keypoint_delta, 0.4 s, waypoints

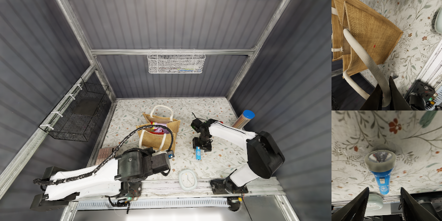R 225 737 257, -1 98 -19, 99 -3 -17, 61. L -72 581 179, 8 82 56, 27 53 -81, 10. Camera 796, 0 78 63, 100 0 0

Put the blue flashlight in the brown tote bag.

R497542504493501505503504510 L501499501499493510504503494
